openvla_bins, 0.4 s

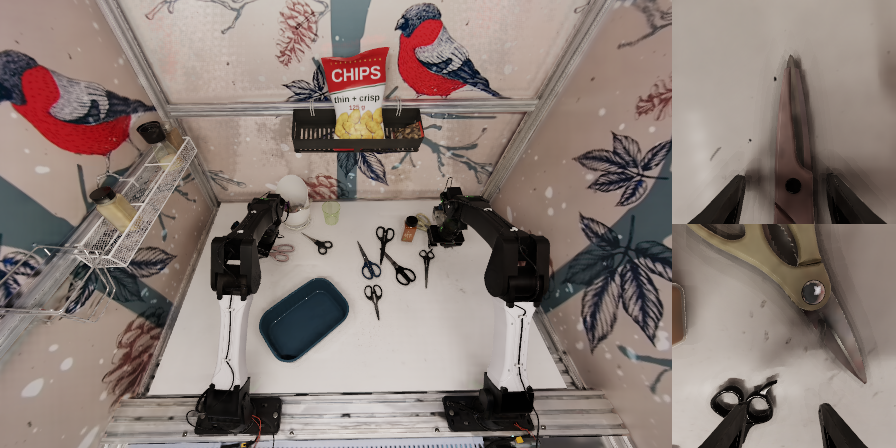R 363 77 922, 0 53 85, 100 -2 1, 48. L -274 94 944, -41 57 71, 16 -72 67, 56. Camera 796, -1 -64 -77

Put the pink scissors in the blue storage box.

128 128 128 128 128 128 140 128 128 128 127 128 128 0
